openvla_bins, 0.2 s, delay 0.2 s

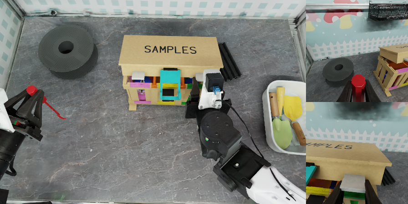R 126 -52 556, -3 -85 52, 100 -6 -3, 33. L -265 -15 477, 28 -85 44, 96 26 -10, 18. Camera 729, -1 -33 -94

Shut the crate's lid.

128 131 131 129 129 128 83 128 128 128 128 128 128 0
